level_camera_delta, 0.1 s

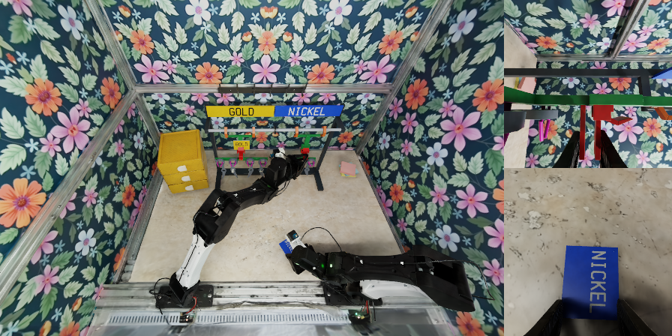R 171 871 265, -32 79 52, 85 0 53, 51. L 227 642 583, 76 -3 64, -2 -100 -1, 16. Camera 886, 0 77 63, 100 0 0

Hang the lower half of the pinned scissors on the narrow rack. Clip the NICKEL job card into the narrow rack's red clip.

R500500500500500500494 L499502502500499503486
